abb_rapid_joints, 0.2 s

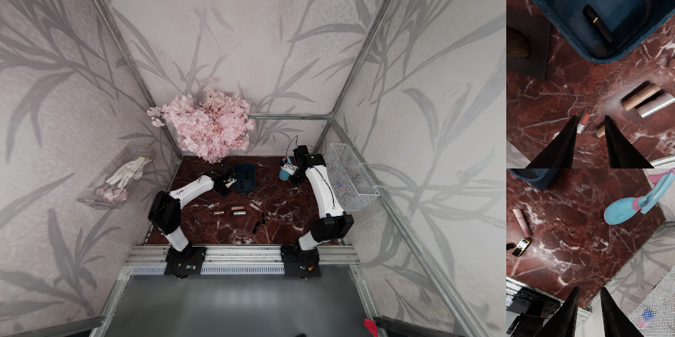R joints 7 89 100 -85 5 -38, 309 -282 261, 28 -6 -96, 66 -72 23, 32. L joints -31 100 76 -53 -6 9, 325 127 108, 26 -3 -97, -63 -77 -14, 37. Camera -131 -36 899, 64 -2 -77, -1 -100 2
T_ROB_R: MoveAbsJ [7.1,88.9,100.0,-85.3,5.0,-37.8], vmax, fine, tool0;
T_ROB_R: g_MoveTo 31.7;
T_ROB_L: MoveAbsJ [-30.9,99.5,76.3,-52.7,-5.7,9.4], vmax, fine, tool0;
T_ROB_L: g_MoveTo 37.4;

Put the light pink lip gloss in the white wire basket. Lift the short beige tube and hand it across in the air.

T_ROB_R: MoveAbsJ [12.6,93.6,98.6,-84.1,7.0,-32.6], vmax, fine, tool0;
T_ROB_R: g_MoveTo 31.4;
T_ROB_L: MoveAbsJ [-27.5,94.9,68.8,-53.5,0.0,24.5], vmax, fine, tool0;
T_ROB_L: g_MoveTo 37.9;
